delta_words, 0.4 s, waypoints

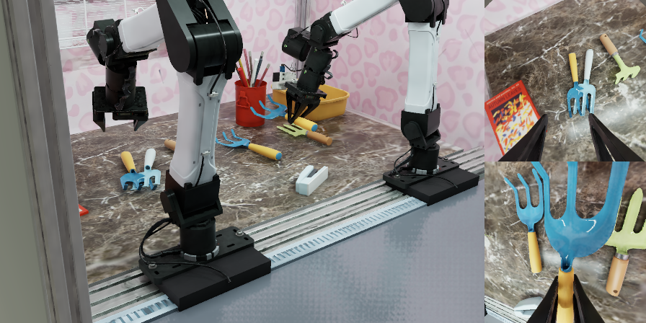R 140 481 1393, -32 95 0, 74 25 63, 20. L -256 408 1129, -18 84 52, 97 6 24, 58. Camera 562, 0 40 92, 100 -1 0

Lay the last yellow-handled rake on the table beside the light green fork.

R left 7 down 33 near 2 tipnear 2 close 20 L right 0 close 1
